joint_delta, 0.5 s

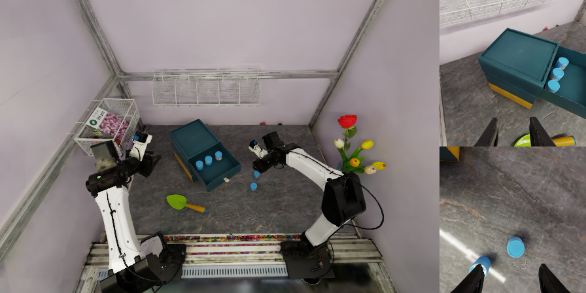R joints 22 96 73 -43 -5 -17, 366 -144 124, 34 25 -91, 61 -79 1, 53. L joints 26 59 73 -57 45 34, 281 306 331, 75 -42 -51, -48 -88 1, 34. Camera -126 70 891, 62 -2 -78, -2 -100 1

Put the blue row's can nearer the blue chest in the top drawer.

R477531431593478469501 L500500500500500500501
